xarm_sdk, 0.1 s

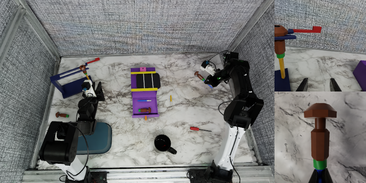R 510 -379 48, 20 30 -93, 65 -75 -10, 8. L 463 262 133, 99 -10 -8, -9 -98 17, 32. Camera 32 49 914, 44 -1 -90, -2 -100 0
right.set_servo_cartesian([510.1, -378.9, 48.3, -173.8, -20.6, 38.9])
right.set_gripper_position(69)
left.set_servo_cartesian([463.2, 261.5, 133.1, 113.9, -79.0, 60.8])
left.set_gripper_position(289)

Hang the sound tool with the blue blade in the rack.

right.set_servo_cartesian([492.0, -329.6, 79.8, -168.5, -26.1, 41.2])
right.set_gripper_position(0)
left.set_servo_cartesian([444.8, 222.5, 136.8, 107.5, -70.8, 61.3])
left.set_gripper_position(293)
